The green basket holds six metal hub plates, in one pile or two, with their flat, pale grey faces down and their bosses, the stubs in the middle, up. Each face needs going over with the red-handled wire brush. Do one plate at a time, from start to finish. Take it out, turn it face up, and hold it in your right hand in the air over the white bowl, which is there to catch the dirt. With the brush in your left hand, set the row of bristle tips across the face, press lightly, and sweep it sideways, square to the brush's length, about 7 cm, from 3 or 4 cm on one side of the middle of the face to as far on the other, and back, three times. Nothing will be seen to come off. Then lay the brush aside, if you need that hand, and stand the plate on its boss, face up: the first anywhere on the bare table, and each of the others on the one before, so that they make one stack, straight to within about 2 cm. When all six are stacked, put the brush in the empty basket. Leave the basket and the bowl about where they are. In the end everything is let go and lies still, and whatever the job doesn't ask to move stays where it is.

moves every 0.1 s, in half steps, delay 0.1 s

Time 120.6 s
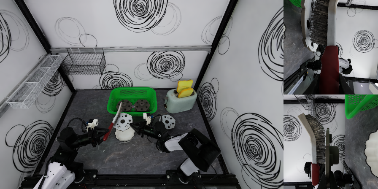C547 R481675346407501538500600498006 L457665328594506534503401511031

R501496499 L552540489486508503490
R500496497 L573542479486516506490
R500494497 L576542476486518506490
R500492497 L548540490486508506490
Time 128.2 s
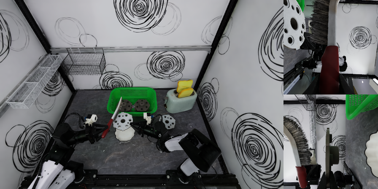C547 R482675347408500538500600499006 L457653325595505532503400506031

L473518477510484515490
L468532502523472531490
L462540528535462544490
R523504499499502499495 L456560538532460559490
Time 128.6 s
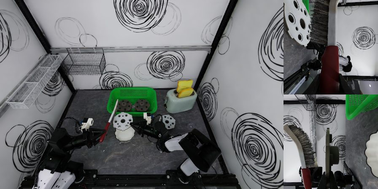C547 R482675347408500538500600499006 L453658324590511542514401498031

R542508499 L448572537530462567490
R575516500496504499495 L440584520517468572490
R599526506491508497495 L431594509506470575490
R609530507490510496495 L424594499497472575490
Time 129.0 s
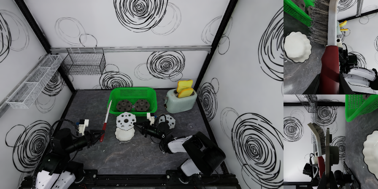C547 R489675347409500541500600499006 L447670329576531557541409495031

R609528505491508497495 L418592493493472574490
R603530502489504497495 L415588493490472574490
R600538499487504496495 L414582498490472574490
R600544499487504496495 L415576508493476574490
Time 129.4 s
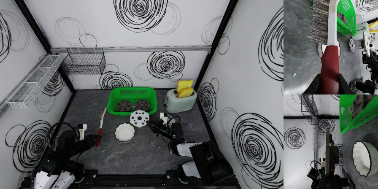C547 R511677352415501553500600498006 L435688328549560563573432507031

R599546498487504496495 L414576517495476575490
R599550501489504495495 L417574529495478578490
R598552505489506495495 L420574534496482579490
R596560509487508493495 L432562545500488578490
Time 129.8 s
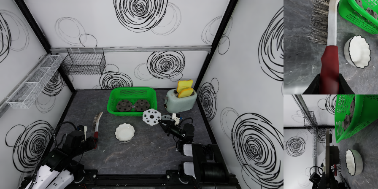C547 R528680355421503562501600497006 L427699330524575561590459515031

R595564513487508493495 L441548559504492573490
R594566523491510492495 L458546562510494554490
R593568533491514492495 L473552557511496535490
R570572531489512495495 L481550540510496518490
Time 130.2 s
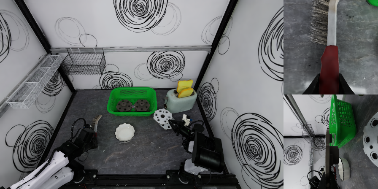C547 R548689360432509573507600495006 L419714336495583556599495516031

R549572524487508496495 L486542529510496510490
R520554511489500500495 L486526520509494505490
R507538501489498503495 L485520510506494506490
R503524494490496504495 L487508507504492504490
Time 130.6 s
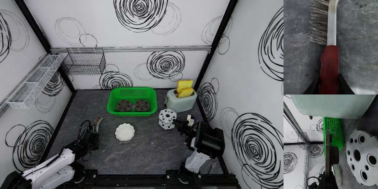C547 R554695364436512576510599492006 L418721338492583556599499515031

R501520493492496506495 L486504503502494504490
R501520493490496507495 L487502502502494504517
R498522493489496509495 L487500502502494504517
R497520492489496509495 L489502497500494503516
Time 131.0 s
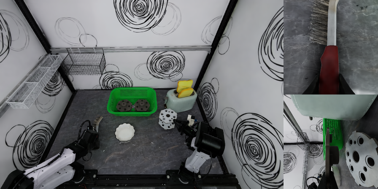C547 R555695364436512576511599493006 L418722339492582557599498515039

R494514492492496506495 L487504493497494506500
R496506493494496506495 L487506493497494506500
R494506494496496504495 L488506492496494504500
R496504496494496503495 L490492482490498504500
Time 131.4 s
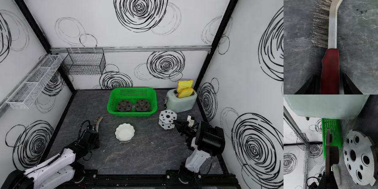C547 R555697364435513575509599491006 L417721339490581558599500517047

R497504497 L488476472485500505500
L506438497482504505500
L526400528484508502500
R500494500 L552390567482518502517
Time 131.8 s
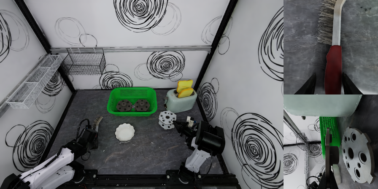C547 R554699364434515574507599487006 L417713340488583554598503517047

R500492500 L568404582475524503517
R500492500 L577424590469530504509
R500496500 L581432594468534502500
L586438599472538498500
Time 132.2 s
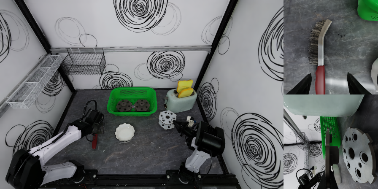C547 R554698364434514574508599488006 L428699357490589545599508506063

L589444601473540496500
L591462604474542495500
L593474605477544495500
L593494608481546493500
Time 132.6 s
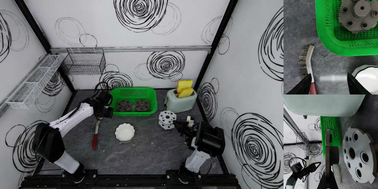C547 R554698363434514574508599489006 L442690378498592538599507489063

L594506610484546493500
L592520607488544492500
L587528603493542490500
L571530582496532490500
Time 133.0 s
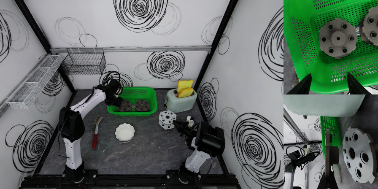C547 R554698363434514574508599489006 L456692399507593535595504470063

L557528565498524490500
L535516533498516493500
L521508512497512494500
L514502500496508496500
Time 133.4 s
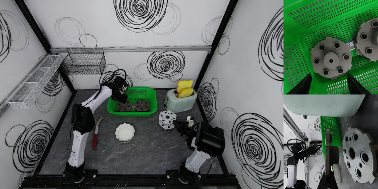C547 R554698363434514574508599489006 L461696407510593535593504463063

L513500501497508494500
L513502501497506494500
L511506500494506494500
L510506501496504496500
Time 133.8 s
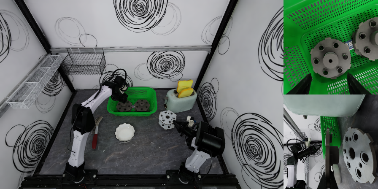C547 R554698363434514574508599489006 L462695408512593535592502462063

L507504498
L503502497
hold
hold
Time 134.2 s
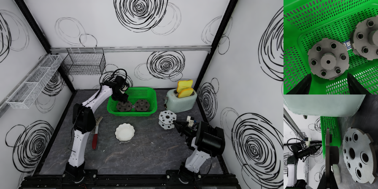C547 R554698364434514574508599489006 L463696407514593533592501460063

hold
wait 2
R500502503503502500495
R502506504507502498495
R500516506507502498495
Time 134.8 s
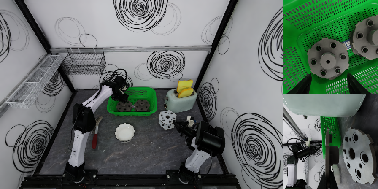C547 R554698364434513574509599490006 L463695407514593533592500460063

R500522506
R499526504503502500495
R500530503500502500495
R499530501496504504495
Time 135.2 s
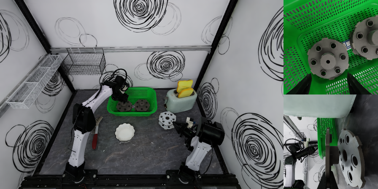C547 R555703364434513574508599489006 L463695407514593533592500460063

R500530500492504506495
R501516501494504506495
R500514500493506504495
R500504500499504501514
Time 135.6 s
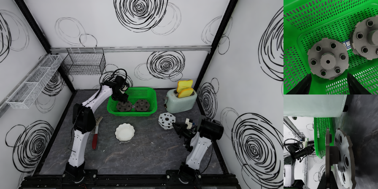C547 R554706364433512574506599489006 L463695407514593533592500460063

R499498501501502499507
R500498500501502499519
R501500501501504499512
R500504500499506499508
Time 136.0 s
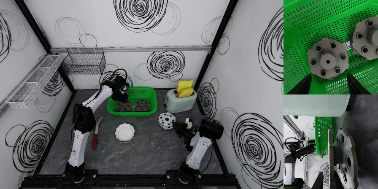C547 R554705364432511573507599491026 L463695407514593533592500460063

R501504501497506500500
R501504501497506500500
R501504501497506500500
R501504501497506500512 L503512511504500498500
R504504501497506500512 L506526520506500497500
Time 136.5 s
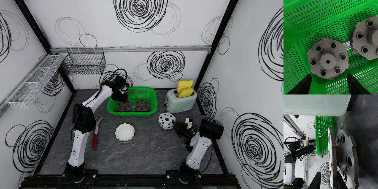C547 R554705364432511573507599491031 L463695408514593533592500460063

R504504501499506499506 L505548524506500497500
R503504500 L502572521
R501504499 L499580513
L499576510499498501500
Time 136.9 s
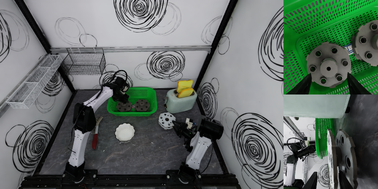C547 R555705364434512575507599491038 L463703411514593535592500461063

L499558501
L499544499499500501500
R515504484500504500500 L497530497
R532506467500508500500 L500516500
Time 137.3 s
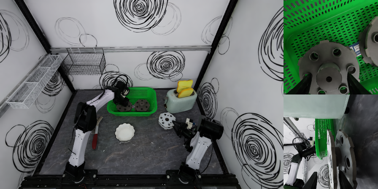C547 R555706364435512575507599490038 L463710410514593534592500461063

R554490458508516491500 L499512499500500500491
R564474456518518481500 L497512497500500500491
R525438480541504454500 L498514496499500501489
R482420502555490434500 L497514494497500500494
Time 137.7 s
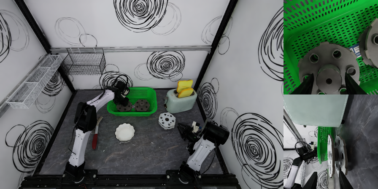C547 R566701359448509585517598500038 L463710411514593534592500461053

R438428513562478424510 L498510496497500500460
R428448514560478422510 L498508496499500501460
R427478510558484422505 L497506497500500500460
R427488510559488421500 L497506497500500500460
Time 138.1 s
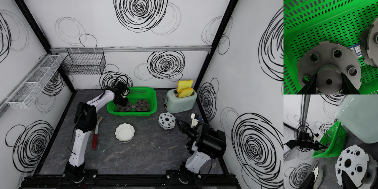C547 R553686360438501578554573542047 L463711411514593534592501461043

R424498507559490418500 L500506497500500500460
R424508507559492418500 L499506499
R421518505560494417500 L503474500503500500490
R419526503560494417500 L506444503507500496490
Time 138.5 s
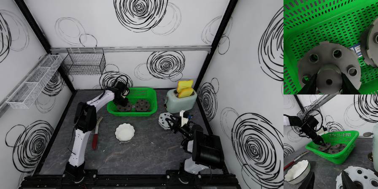C547 R538680359430497572570521569047 L463711411514593534592500461043

R418528499563494419500 L511390505515500493490
R421524496566494419500 L517336508524500490490
R419522492569494422500 L527276506536506485490
R418520491572494425500 L541222509550512476490
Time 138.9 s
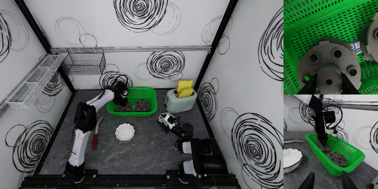C547 R522679357423496564561463571047 L462706409513594532592501461043

R416518486575492428500 L539240462546528481490
R415518485578492428500 L536274410536544485490
R412512482582488432500 L525342358518554495490
R410506481583486433500 L516404330503560503490
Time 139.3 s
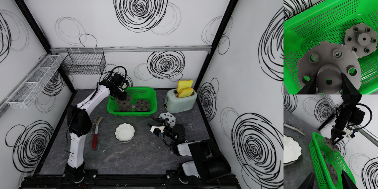C547 R509679352417495555539424552047 L465683403521589541587502452043

R413508478579484440500 L513442324496560504490
R416512475574484443500 L510452327494560503490
R427512478556486456500 L511440339500556500490
R437514482539486465500 L514428347506554494490
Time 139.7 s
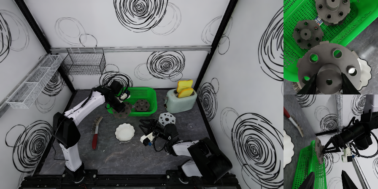C547 R493674345409493540511401508047 L464683371522595521568500427043

R463520495518494476500 L514424375510544490490
R482526505502498480500 L513432399510534487490
R493534510493502485500 L513442443510522487490
R493532510487502488500 L512450473510512487490
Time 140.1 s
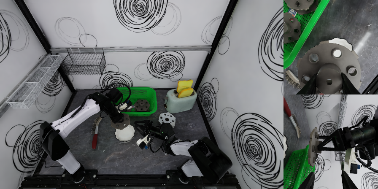C547 R489673344407494537504400494047 L465679354525596515553499416043

R495528509486502489500 L511452491510508487490
R495528509484502490500 L511452494511506486490
R494526506486500492500 L511452494511506486490
R496524504487500493500 L511452494511506486490
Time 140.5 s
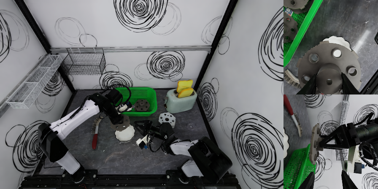C547 R489674344407496538503400496047 L465679353526596515552499415043

R497522503489500495500 L510456496510504487490
R497518500491500495500 L510462498510504490490
R499512499494500497500 L510476501507502493490
R500506500 L509486505
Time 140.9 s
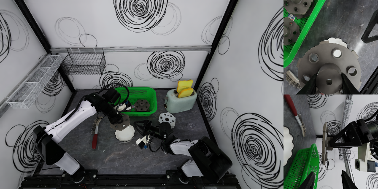C547 R489677345407500538500400500047 L466674352530594518551500414043

L506492506
L506494506
L504496504
L503498503
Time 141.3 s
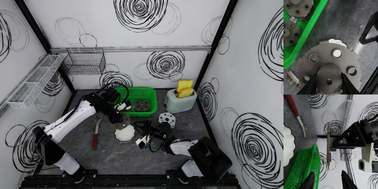C547 R489677345407500538500400500047 L466674353531593518551500414043

L503500503
L502500504
L502500504
hold
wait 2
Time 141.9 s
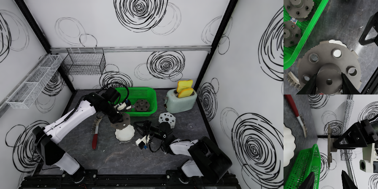C547 R489677345407500538500400501047 L466673353532593519551500414043

hold
hold
hold
hold
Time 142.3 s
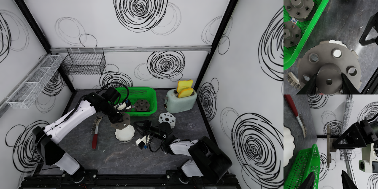C547 R489677345407500538500400500047 L466673353532593519551500414043

hold
R485502507499502499500
R472500515499506499500
R473498516500506500500
R475494518501506501500
R478494517
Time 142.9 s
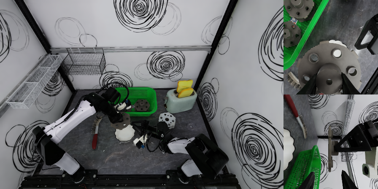C547 R485678346408501538499400501047 L466673353532593519551500414043

R473492516
R475488512
R482488510
R483490509501502501500
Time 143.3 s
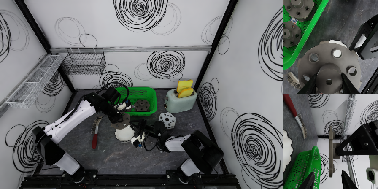C547 R481678347408501539499400501047 L466673353532593519551500414043

R482492507
R479494508500500500500
R483496506
R489498506500500500495
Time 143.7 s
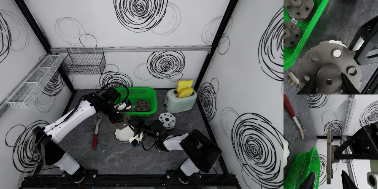C547 R479677348408501538500400501047 L466673353532593519551500414043

R494500503500500500495
R496500502
R496496502
R496494502
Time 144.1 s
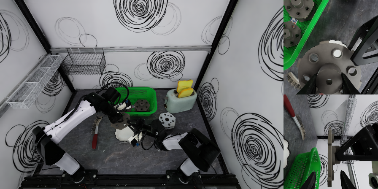C547 R478678348408501538499400501043 L466673353532593519551500414043

R496496502
R497498500500502500492
R500500500500502500492
hold
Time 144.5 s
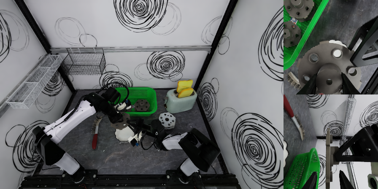C547 R478677348408501538500400501035 L466673353532593519551500414043

hold
hold
hold
R500500500500500500465
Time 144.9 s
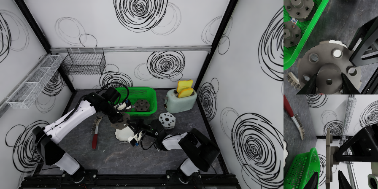C547 R478677349408501539500400501035 L466673353532593519551500414043

R500500500500500500465
R501500499500500500486
R500500500500500500495
R500500500500500500495
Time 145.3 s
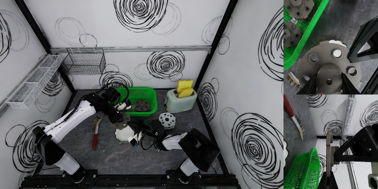C547 R478677349408501539499400500006 L466673353532593519551500414043

R500500500500500500495
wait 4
L500500500500500500515
L500500500500500500515
L500500500500500500513
R501482499507500504495 L494506494
R500454500514498511495 L491510489494500506500
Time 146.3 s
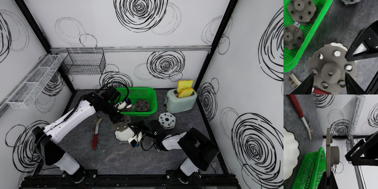C547 R478684348409511539492401509006 L468672354534592521551501414056

R497444500519498515495 L491510489494500506500
R497444500519498515495 L484486488494494506500
R497444500519498515495 L479462488493488507500
R497448500517498514495 L453460483504468501500
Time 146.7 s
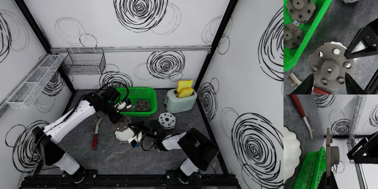C547 R478683349408509539494400507006 L467670353533592521552501415056

R497456500514498511495 L426476476511450497500
R499468499482498519495 L394522457511436497500
R499482499448498528495 L384544456514428494500
R500494497417498537495 L383566463514422494500
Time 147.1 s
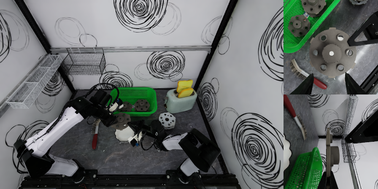C547 R478678348408502539502401510006 L454668344530590533570503429056

R500498497398498543495 L385578473514418494500
R501502499386498546495 L392584480515416493500
R504502498378498549495 L395588483517414491500
R506504500375498549495 L402592487517414491500
